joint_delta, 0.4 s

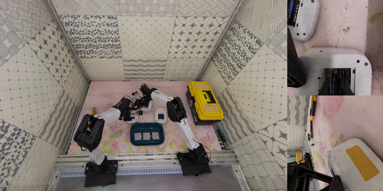R joints 30 146 122 -49 -55 7, 391 87 64, -28 79 -55, 36 -44 -82, 0. L joints -27 101 59 -22 8 66, 337 100 50, 30 -34 -89, -94 3 -33, 18. Camera -110 63 902, 60 -7 -80, -9 -100 2

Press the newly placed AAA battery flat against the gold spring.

R500500489507516501500 L463475540455428465499
